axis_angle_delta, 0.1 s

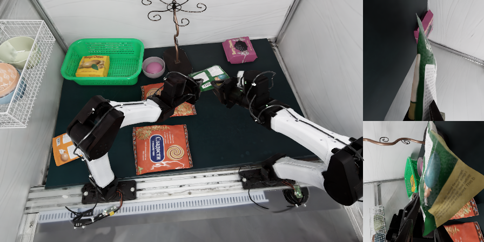R 316 -123 200, 72 57 -39, -28 -28 -92, 29. L 363 -80 171, 64 -70 -30, 41 -1 91, 16. Camera -158 37 830, 47 -3 -88, -8 -100 -1

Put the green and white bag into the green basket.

right position: -2.9 -3.0 0.0; rotation: 0.44 0.46 -0.77 4.3; gripper: 3.0
left position: 0.9 5.4 1.4; rotation: 0.39 -0.16 0.91 7.7; gripper: 0.0
